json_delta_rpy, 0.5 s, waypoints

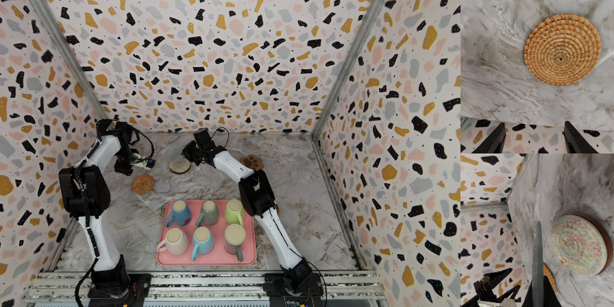R 517 137 113, 42 72 -55, -26 -48 -84, 6. L 442 372 102, 16 17 -97, -99 6 -15, 61. Camera -137 -56 886, 65 -2 -76, -1 -100 2

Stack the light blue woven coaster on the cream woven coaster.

{"right": {"rotation": {"roll": 0.1, "pitch": 0.0, "yaw": -0.1}, "grip": 0.00}, "left": {"position": {"x": -8.8, "y": 24.7, "z": -11.3}, "rotation": {"roll": 3.4, "pitch": 8.4, "yaw": -6.9}, "grip": 0.67}}
